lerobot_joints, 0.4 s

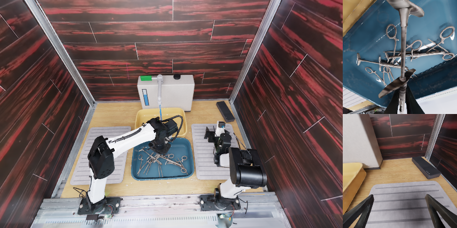R joints -8 90 18 58 -5 3, 384 -339 114, 97 -4 -25, -6 -100 -7, 95. L joints -54 116 102 -77 0 -21, 233 -2 119, -2 2 -100, -54 -84 -1, 12. Camera -125 -57 894, 63 -1 -77, -3 -100 0
{"right_j1.pos": -7.6, "right_j2.pos": 89.6, "right_j3.pos": 17.7, "right_j4.pos": 57.9, "right_j5.pos": -4.6, "right_j6.pos": 3.1, "right_grip.pos": 100, "left_j1.pos": -53.6, "left_j2.pos": 116.3, "left_j3.pos": 101.9, "left_j4.pos": -76.6, "left_j5.pos": 0.0, "left_j6.pos": -20.6, "left_grip.pos": 12}

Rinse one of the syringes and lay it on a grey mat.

{"right_j1.pos": -7.6, "right_j2.pos": 89.6, "right_j3.pos": 17.7, "right_j4.pos": 57.9, "right_j5.pos": -4.6, "right_j6.pos": 3.1, "right_grip.pos": 100, "left_j1.pos": -53.6, "left_j2.pos": 115.4, "left_j3.pos": 101.9, "left_j4.pos": -77.0, "left_j5.pos": 0.0, "left_j6.pos": -20.6, "left_grip.pos": 0}
